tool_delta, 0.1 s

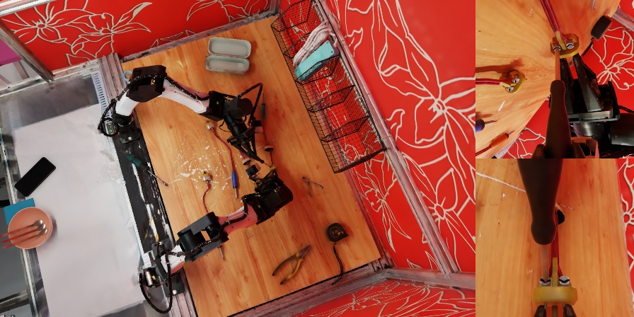R 140 1343 302, 20 55 81, 68 -67 29, 14. L 58 1292 366, 49 43 -76, 65 -76 -1, 18. Camera 1400, 1 97 26, 100 -1 0

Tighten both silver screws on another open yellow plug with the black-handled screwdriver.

R504498502501502500494 L501496500520502530487
